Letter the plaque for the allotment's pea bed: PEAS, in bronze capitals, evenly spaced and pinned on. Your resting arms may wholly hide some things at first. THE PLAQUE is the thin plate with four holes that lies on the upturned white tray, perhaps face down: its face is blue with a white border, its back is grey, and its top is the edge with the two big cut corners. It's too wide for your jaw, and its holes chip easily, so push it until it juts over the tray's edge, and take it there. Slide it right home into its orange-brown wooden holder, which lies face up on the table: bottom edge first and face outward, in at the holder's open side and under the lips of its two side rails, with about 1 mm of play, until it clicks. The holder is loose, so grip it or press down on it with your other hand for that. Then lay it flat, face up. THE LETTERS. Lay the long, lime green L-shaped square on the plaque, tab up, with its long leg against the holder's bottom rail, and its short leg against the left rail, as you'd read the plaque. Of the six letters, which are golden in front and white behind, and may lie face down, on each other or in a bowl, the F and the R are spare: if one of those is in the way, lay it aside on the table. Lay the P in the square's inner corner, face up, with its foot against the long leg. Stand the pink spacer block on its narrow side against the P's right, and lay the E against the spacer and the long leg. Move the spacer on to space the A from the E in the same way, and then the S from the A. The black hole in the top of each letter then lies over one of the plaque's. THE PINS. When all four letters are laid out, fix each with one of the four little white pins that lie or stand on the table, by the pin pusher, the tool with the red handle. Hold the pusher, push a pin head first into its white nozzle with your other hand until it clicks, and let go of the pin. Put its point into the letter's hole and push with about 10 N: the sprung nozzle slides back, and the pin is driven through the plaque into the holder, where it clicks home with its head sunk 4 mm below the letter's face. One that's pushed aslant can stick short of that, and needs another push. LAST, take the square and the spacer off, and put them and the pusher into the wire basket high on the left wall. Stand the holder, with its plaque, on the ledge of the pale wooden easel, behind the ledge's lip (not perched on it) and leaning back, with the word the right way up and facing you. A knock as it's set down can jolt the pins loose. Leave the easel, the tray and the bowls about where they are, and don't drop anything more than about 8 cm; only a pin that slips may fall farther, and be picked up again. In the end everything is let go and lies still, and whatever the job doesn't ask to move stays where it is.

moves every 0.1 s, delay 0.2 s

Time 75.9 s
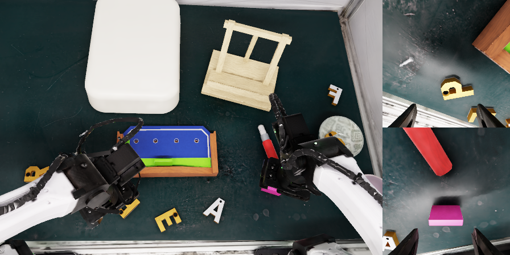C567 R562700300502600502595499469067 L465699286508600503581492558075

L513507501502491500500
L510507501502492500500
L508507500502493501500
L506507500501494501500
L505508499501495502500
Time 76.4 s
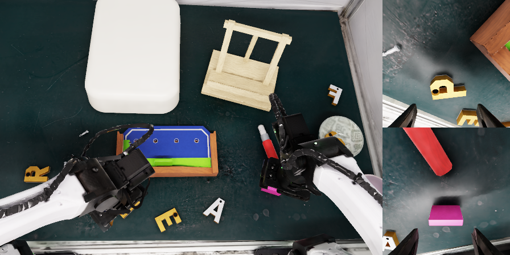C567 R562700300502600502595499469067 L471702285510599505573489568075

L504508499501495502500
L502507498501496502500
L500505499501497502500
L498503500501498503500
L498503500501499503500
